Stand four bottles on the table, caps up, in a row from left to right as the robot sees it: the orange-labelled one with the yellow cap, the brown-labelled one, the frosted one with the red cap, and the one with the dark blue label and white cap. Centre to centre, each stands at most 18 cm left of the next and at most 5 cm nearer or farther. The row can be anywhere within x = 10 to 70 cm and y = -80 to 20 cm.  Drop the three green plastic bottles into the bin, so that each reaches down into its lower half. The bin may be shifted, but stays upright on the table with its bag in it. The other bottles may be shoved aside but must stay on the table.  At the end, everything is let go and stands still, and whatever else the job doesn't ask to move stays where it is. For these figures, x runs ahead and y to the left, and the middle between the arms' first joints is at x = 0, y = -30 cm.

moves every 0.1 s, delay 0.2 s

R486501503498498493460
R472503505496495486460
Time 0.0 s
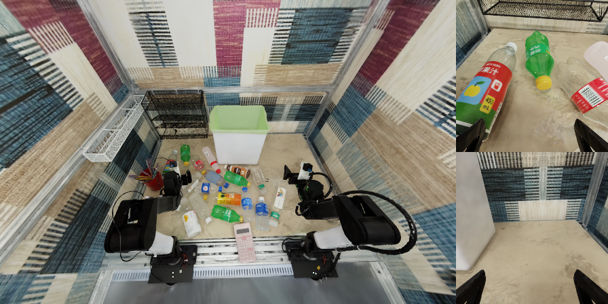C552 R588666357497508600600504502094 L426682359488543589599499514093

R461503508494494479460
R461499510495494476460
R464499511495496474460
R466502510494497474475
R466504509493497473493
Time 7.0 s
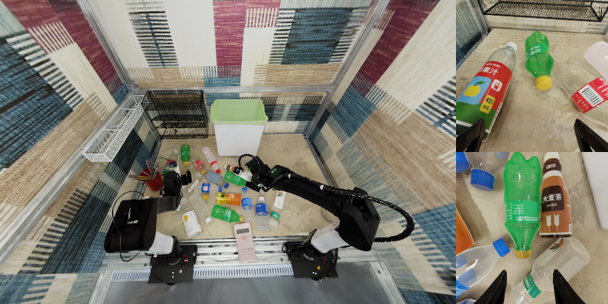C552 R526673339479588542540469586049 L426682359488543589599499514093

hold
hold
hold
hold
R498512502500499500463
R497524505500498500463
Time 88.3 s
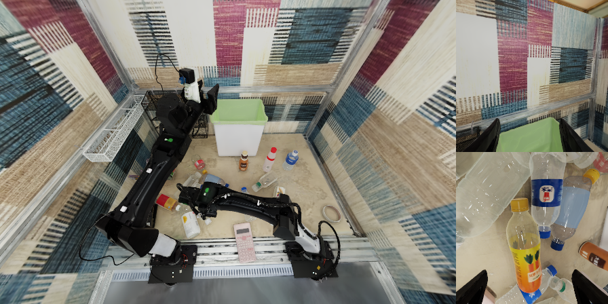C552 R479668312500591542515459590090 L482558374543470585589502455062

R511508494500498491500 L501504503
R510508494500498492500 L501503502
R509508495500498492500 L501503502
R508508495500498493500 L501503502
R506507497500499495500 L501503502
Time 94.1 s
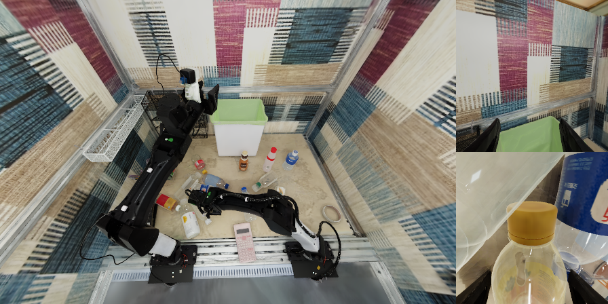C552 R483693319504590542506457590079 L483559375543471585589502455061

R501500500500500499489
R501500500500500499489
R500500500500500500489
R500500500500500500489
R500500500500500500489
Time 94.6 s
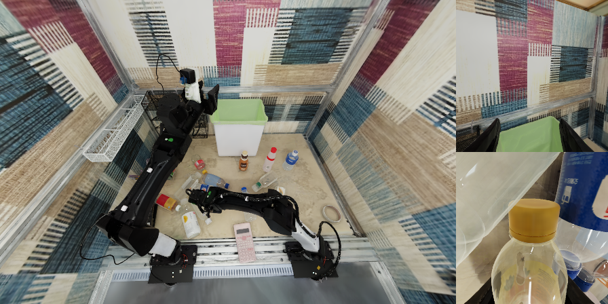C552 R483693319505591542506458590059 L483559375543471585589502455061

R500500500500500500489
R500500500500500500494
R499500500500500500494
R498479492500500500494
R498458484500500500504
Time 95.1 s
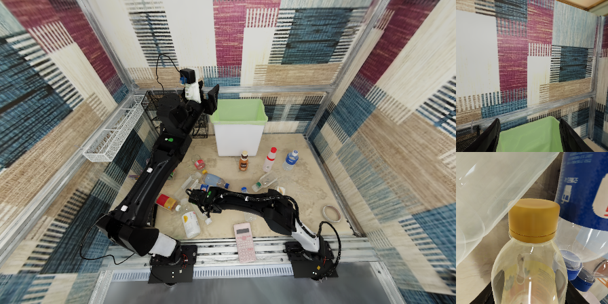C552 R483693319505591542506458590054 L483559375543471585589502455061

R495440477
R486426475502500506500
R483430486507505514500
R487441498510509518500
R493455514513513522500
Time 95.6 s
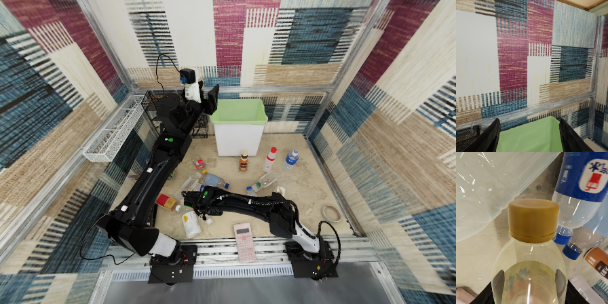C552 R485679312511591540500460592054 L483559375543471585589502455061

R490456526517515527500
R486456536520517531500
R479454543523517535500
R478454549524518537500
R478454551524518538500
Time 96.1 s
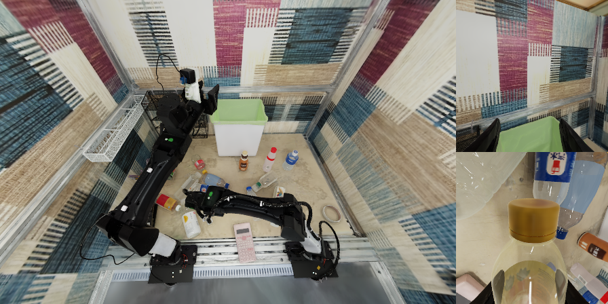C552 R488671313506588546512453588054 L483559375543471585589502455061

R477452552524517539500
R476449553525517539500
R477447554525517540500
R478445554526517540500
R481444554526517540500
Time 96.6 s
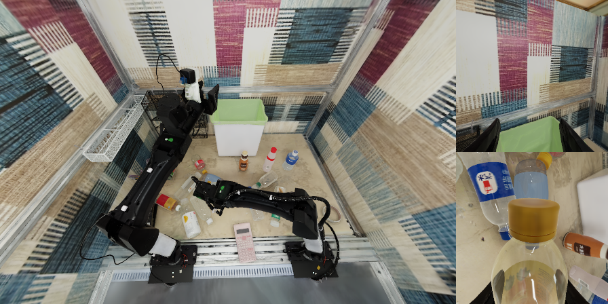C552 R488669327496579561536444575054 L483559375543471585589502455061

R482441554527517541500
R482443542523514536500
R484440541523514536500
R486438543524515537500
R489437547525516539500
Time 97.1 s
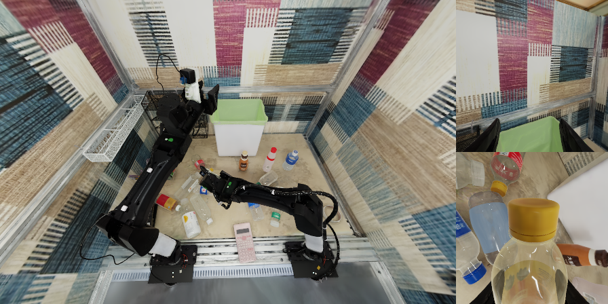C552 R488667341489566574558443559054 L483559375543471585589502455061

R491437549526516541500
R492439540523514536500
R493440539523514536500
R493442539524514537500
R494446541526515538500
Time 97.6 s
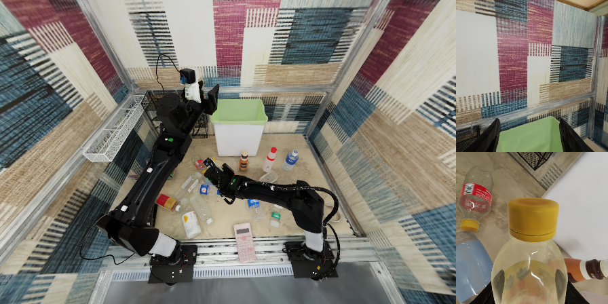C552 R488663354486551585575449542054 L483559375543471585589502455061

R497452542526515538500
R500458542526516538500
R503459539526515538500
R503459534527515539500
R504459529527514540500
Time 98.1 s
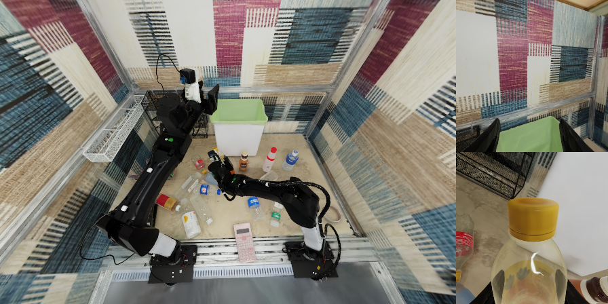C552 R487659366487531594590463524054 L483559375543471585589502455061

R504471520524512535500
R505481513520510530500
R505488507516507526500
R505490504514505522500
R505489503513505520500
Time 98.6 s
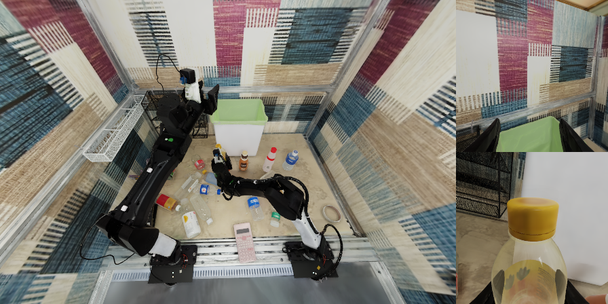C552 R487664375493513599597479510054 L483559375543471585589502455061

R504481503512504519500
R504483503510504517500
R504488503509503516500
R504491503508503515500
R504494502507503514500
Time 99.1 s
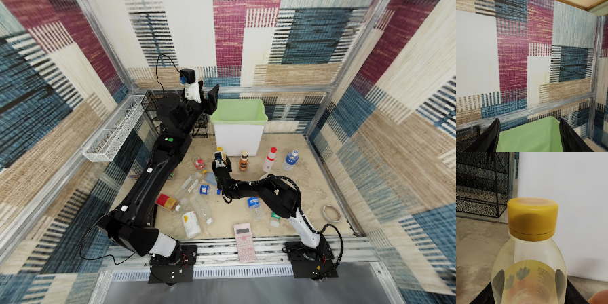C552 R488668375494508599599485507054 L483559375543471585589502455061

R503497502506503512500
R503500501506502511500
R503502502505502511500
R503505502504502510500
R503504501504502509500
